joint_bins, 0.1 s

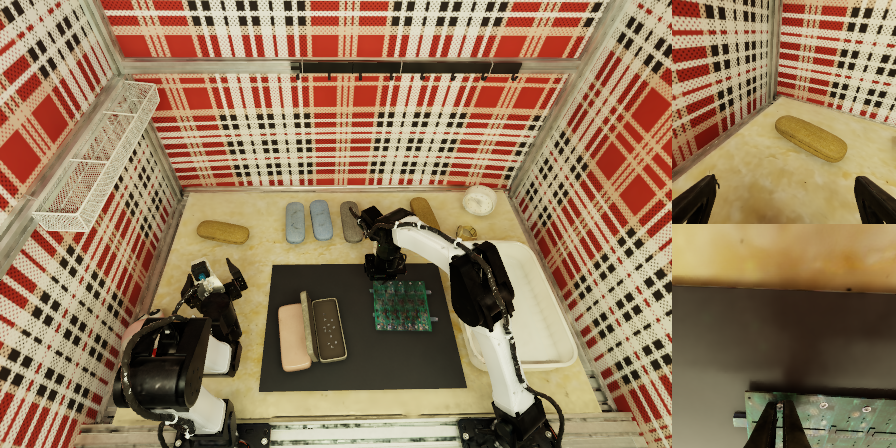R joints 31 133 109 -67 0 28, 380 -72 26, -1 0 -100, 5 -100 0, 4. L joints -1 89 10 76 -26 -5, 349 369 137, 91 40 -7, 41 -91 8, 92. Camera -128 80 895, 64 -3 -77, -2 -100 1

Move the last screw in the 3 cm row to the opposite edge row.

128 128 128 128 128 128 4 128 128 128 128 128 128 255
